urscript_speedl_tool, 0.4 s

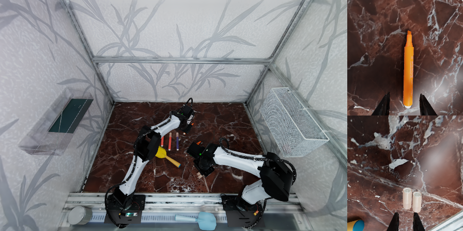R 164 836 267, -1 100 1, 57 1 -82, 20. L 91 841 558, 24 91 32, 80 1 -60, 39. Camera 884, 1 78 63, 100 -1 0

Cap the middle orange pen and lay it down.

speedl(in_tool([-0.001, -0.001, 0.021, 0.00, 0.00, 0.00]), a=5) # right
rq_move(204) # right
speedl(in_tool([0.004, 0.010, 0.024, -0.01, 0.00, 0.04]), a=5) # left
rq_move(146) # left
